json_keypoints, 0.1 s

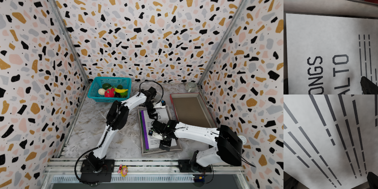R 150 -129 55, 17 -11 -98, 94 -26 19, 104. L 351 -75 55, -14 -48 -86, -98 -8 20, 105. Camera -136 54 862, 65 -2 -76, 0 -100 2
{"right": {"points": [129.9, -116.7, 172.7, 91.8, -113.1, 43.2, 208.9, -145.9, 67.2]}, "left": {"points": [368.2, -16.9, 158.9, 290.4, -79.8, 67.9, 412.1, -69.9, 42.4]}}

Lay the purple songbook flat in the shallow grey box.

{"right": {"points": [119.4, -121.1, 166.2, 77.0, -101.7, 39.6, 195.2, -134.2, 55.3]}, "left": {"points": [370.7, -42.6, 167.0, 296.5, -106.0, 73.5, 419.6, -102.2, 55.9]}}
